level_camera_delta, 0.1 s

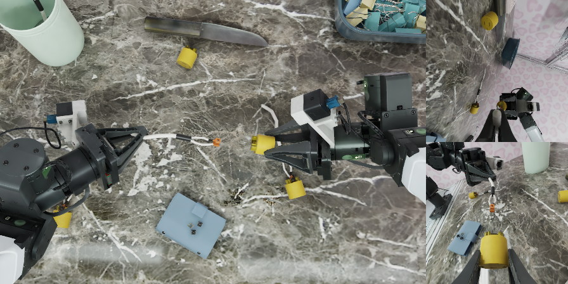R 110 652 101, -96 30 -1, 12 39 91, 31. L -103 653 117, 77 32 55, 10 -92 39, 5. Camera 768, 2 99 16, 100 -2 0

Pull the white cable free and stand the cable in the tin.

R495501537505525491469 L482500494501501519495
